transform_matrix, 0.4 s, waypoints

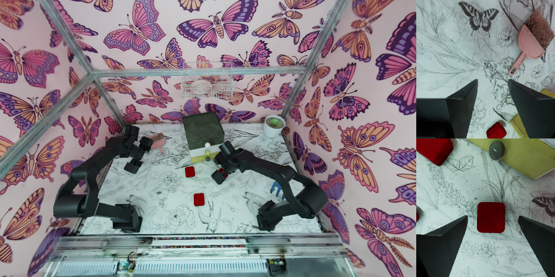R 244 -125 64, 27 27 -92, 71 -71 0, 74. L 307 298 107, 32 -1 -95, 87 -38 30, 45. Camera -133 -50 799, 63 0 -77, -1 -100 -1
right matrix: 0.654 0.706 0.272 0.244 0.654 -0.708 0.265 -0.125 0.380 0.004 -0.925 0.064; gripper: 0.074
left matrix: 0.366 0.873 0.321 0.307 0.924 -0.383 -0.013 0.298 0.112 0.301 -0.947 0.107; gripper: 0.045

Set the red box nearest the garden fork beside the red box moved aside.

right matrix: 0.668 0.693 0.271 0.244 0.642 -0.721 0.261 -0.124 0.376 0.000 -0.927 0.020; gripper: 0.072
